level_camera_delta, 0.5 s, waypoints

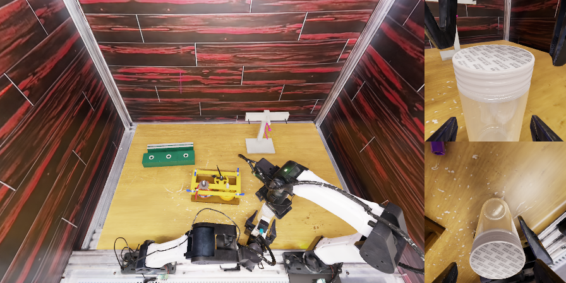R 213 749 288, 0 100 -1, 61 0 -79, 75. L 208 829 274, 49 3 87, 87 0 -49, 69. Camera 885, -1 77 63, 100 1 0

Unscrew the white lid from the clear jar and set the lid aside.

R504511500501501501499 L508504512500501500499
